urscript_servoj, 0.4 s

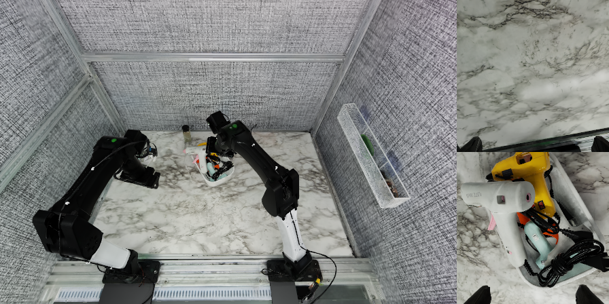R joints 35 123 128 -67 1 38, 425 -12 213, 40 25 -88, -1 -96 -27, 63. L joints -8 88 88 -85 0 7, 273 263 206, 9 -1 -100, -26 -97 -1, 86. Camera -126 -52 881, 63 -1 -77, -1 -100 0
servoj([0.6140, 2.1507, 2.2364, -1.1612, 0.0187, 0.6675]) # right
rq_move(75) # right
servoj([-0.1454, 1.5397, 1.5335, -1.4771, -0.0008, 0.1178]) # left
rq_move(9) # left

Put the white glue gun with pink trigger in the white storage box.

servoj([0.5955, 1.8031, 1.8165, -0.9014, 0.0006, 0.3581]) # right
rq_move(14) # right
rq_move(6) # left
